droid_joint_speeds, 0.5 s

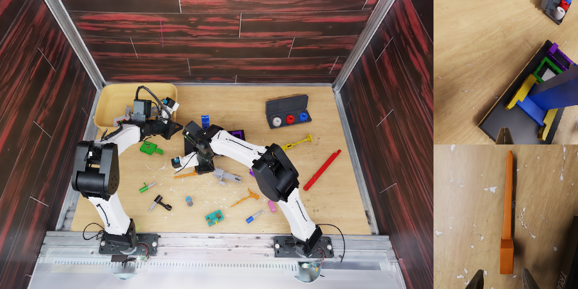R joints 49 127 102 -56 -12 -54, 275 70 46, -6 25 -97, 97 24 0, 33. L joints -7 106 66 -11 41 13, 433 150 104, 40 -69 -60, -65 -68 35, 0. Camera -137 -15 981, 49 2 -87, 2 -100 -1

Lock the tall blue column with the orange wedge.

[0.02, 0.05, -0.04, 0.10, 0.00, 0.02, 0.66, 0.00, 0.00, 0.00, 0.00, 0.00, 0.00, 1.00]
